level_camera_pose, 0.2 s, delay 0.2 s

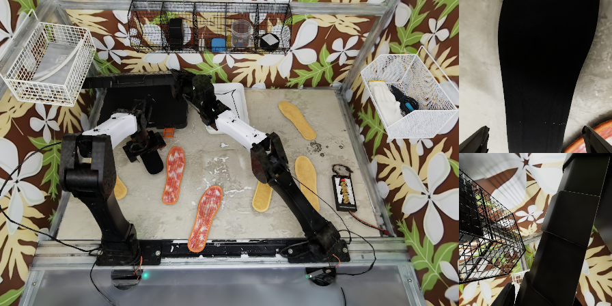R -194 651 721, -70 -1 71, -30 91 -28, 40. L -289 830 496, -4 99 10, 83 -2 55, 88. Camera 871, 2 85 52, 100 -2 0
R451663430430499571470591472040 L428707374496599510583498555088

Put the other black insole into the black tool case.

R451662430430498571469591472036 L427705377492599514587500550088
